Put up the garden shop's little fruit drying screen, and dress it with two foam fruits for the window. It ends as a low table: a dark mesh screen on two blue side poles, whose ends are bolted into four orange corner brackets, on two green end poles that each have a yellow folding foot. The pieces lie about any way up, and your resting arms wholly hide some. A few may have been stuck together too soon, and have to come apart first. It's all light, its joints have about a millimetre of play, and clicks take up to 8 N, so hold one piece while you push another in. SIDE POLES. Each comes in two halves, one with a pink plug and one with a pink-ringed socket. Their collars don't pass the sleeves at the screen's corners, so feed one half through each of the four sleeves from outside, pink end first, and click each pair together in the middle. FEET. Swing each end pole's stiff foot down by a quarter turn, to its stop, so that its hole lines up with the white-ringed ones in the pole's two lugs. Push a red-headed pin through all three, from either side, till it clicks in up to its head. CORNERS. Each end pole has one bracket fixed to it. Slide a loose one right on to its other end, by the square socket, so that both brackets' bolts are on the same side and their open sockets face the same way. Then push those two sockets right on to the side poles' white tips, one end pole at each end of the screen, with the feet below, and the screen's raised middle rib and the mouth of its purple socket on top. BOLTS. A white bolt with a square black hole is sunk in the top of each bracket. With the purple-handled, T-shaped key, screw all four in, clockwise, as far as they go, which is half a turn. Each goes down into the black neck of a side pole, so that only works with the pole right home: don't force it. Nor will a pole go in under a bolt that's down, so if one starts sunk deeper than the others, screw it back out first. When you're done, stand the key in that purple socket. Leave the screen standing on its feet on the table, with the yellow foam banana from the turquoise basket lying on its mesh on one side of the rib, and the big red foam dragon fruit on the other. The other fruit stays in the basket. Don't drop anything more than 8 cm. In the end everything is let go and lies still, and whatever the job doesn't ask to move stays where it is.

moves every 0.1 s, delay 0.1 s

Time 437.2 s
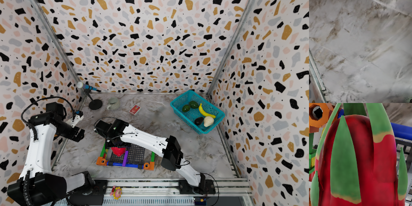C550 R455682328482597516598516512087 L395671337493597525595514471097

R508474499502500501460
R512466501503500503460
R529473521505498500473
R542476540507496499494
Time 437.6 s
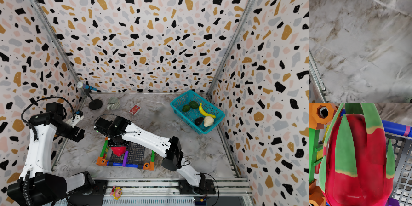C550 R460674329480596517598517514044 L395671337493597525595514471097

R556487556507494496500
R559498562507493494500
R557507556506490492500
R555510550505488492500
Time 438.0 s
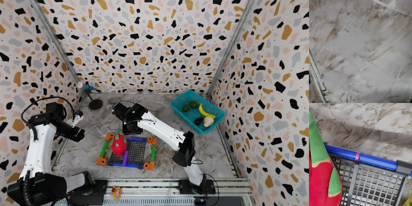C550 R479672346486597520598511514043 L395671337493597525595514471097

R557510545505487492500
R560509543505487493500
R562509540505487493500
R562509539505486493500
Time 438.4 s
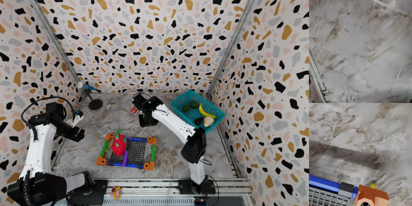C550 R501675359493598520598502521043 L395671337493597525595514471097

R562511540504486492500
R563512541504486492500
R564513542504486491500
R565513542504485491500
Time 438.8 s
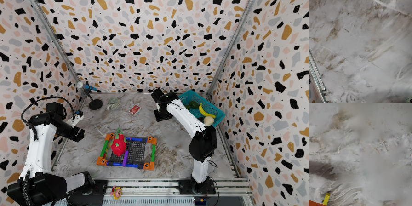C550 R527679372500598521596494529043 L395671337493597525595514471097

R564511543504485491500
R564512545504485490500
R565515546503485489500
R565519549502486489500
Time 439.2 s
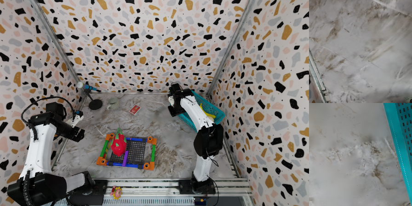C550 R547680382505597524592486536043 L395671337493597525595514471097

R566519550501487489500
R567518549502487489500
R570518544501487489500
R572519539500488489500
